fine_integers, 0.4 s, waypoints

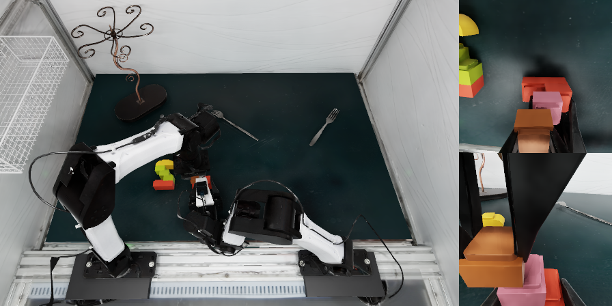R 243 75 37, 98 14 -14, 14 -99 2, 47. L 250 99 91, -2 0 -100, 15 -99 -1, 28. Camera -115 -15 861, 50 1 -87, -1 -100 -1
24319,7548,3696,-23012,-1846,-20081,4654,25019,9913,9063,-31278,-2372,251,2790

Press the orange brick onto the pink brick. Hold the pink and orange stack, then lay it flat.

24319,7557,3699,-22993,-1848,-20099,4156,25229,10137,8789,-31385,-2517,215,0
